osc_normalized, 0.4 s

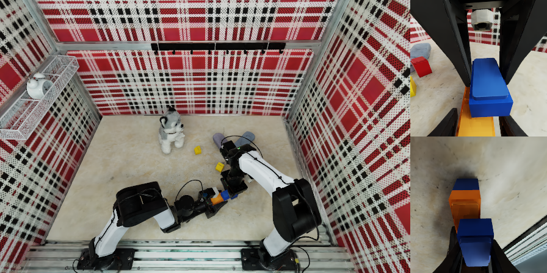R 231 -168 91, -13 13 -98, -89 -46 5, 31. L 225 -139 47, 44 -89 -14, -90 -44 0, 51. Camera -119 -73 887, 63 1 -78, 0 -100 -1

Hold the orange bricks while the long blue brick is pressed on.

[0.000, 0.020, -0.020, -0.002, 0.000, 0.001, 1.00, 0.000, 0.000, 0.000, 0.000, 0.000, 0.000, -0.06]
